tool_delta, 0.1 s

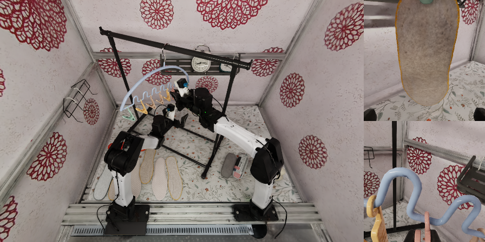R -41 474 574, -71 2 70, 69 -13 71, 15. L -12 653 612, 59 -1 81, 81 -1 -59, 94. Camera 865, 0 77 64, 100 0 0

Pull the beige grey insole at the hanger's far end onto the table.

R500500500500500500485 L500501501500500500501
